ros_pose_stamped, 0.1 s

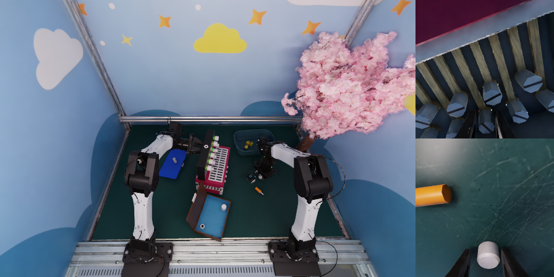R 353 -240 18, -2 -1 -100, 84 54 -2, 37. L 408 61 195, -12 -99 -11, 93 -15 32, 23. Camera -131 65 903, 65 -1 -76, -1 -100 1
right_pose: {position: {x: 0.3532, y: -0.2402, z: 0.0183}, orientation: {x: -0.478, y: -0.878, z: 0.008, w: 0.005}}
right_gripper: {position: 0.0367}
left_pose: {position: {x: 0.4084, y: 0.0610, z: 0.1950}, orientation: {x: 0.632, y: 0.393, z: -0.421, w: 0.518}}
left_gripper: {position: 0.0234}

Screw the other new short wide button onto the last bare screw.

right_pose: {position: {x: 0.3530, y: -0.2403, z: 0.0181}, orientation: {x: -0.478, y: -0.878, z: 0.008, w: 0.005}}
right_gripper: {position: 0.0324}
left_pose: {position: {x: 0.4085, y: 0.0630, z: 0.1958}, orientation: {x: 0.631, y: 0.396, z: -0.420, w: 0.518}}
left_gripper: {position: 0.0238}
